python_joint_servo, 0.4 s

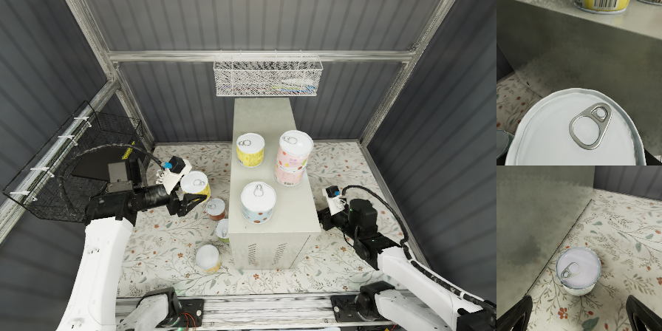R joints 10 59 20 10 -11 -6, 307 -209 111, 80 36 -49, 41 -91 -1, 90. L joints 9 65 67 -52 58 43, 276 204 293, 47 -78 -42, -85 -53 3, 74. Camera -51 60 794, 63 -1 -77, -2 -100 -1
right.servo_j([0.181, 1.037, 0.343, 0.180, -0.195, -0.103])
right.gripper.move(0.090)
left.servo_j([0.163, 1.139, 1.172, -0.906, 1.006, 0.751])
left.gripper.move(0.074)

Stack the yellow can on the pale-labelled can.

right.servo_j([0.275, 1.314, 0.252, 0.640, -0.047, -0.030])
right.gripper.move(0.091)
left.servo_j([0.119, 1.214, 1.455, -0.968, 0.934, 0.610])
left.gripper.move(0.033)
